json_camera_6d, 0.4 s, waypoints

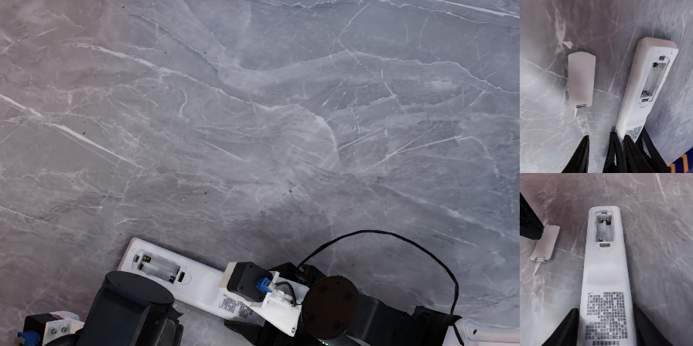R -14 148 743, -76 -7 65, 37 -87 33, 48. L -103 174 688, 17 -3 99, 20 -98 -7, 33. Camera 768, 0 -32 -95
{"right": {"position": [-0.014, 0.148, 0.743], "rotation": [-0.539, -0.496, -0.681, 0.373, -0.865, 0.335], "gripper": 0.048}, "left": {"position": [-0.103, 0.174, 0.688], "rotation": [-0.964, -0.213, 0.157, 0.205, -0.977, -0.067], "gripper": 0.033}}

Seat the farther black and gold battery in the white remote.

{"right": {"position": [-0.014, 0.148, 0.743], "rotation": [-0.538, -0.495, -0.682, 0.370, -0.866, 0.336], "gripper": 0.004}, "left": {"position": [-0.128, 0.241, 0.667], "rotation": [-0.975, -0.222, -0.022, 0.216, -0.964, 0.157], "gripper": 0.034}}
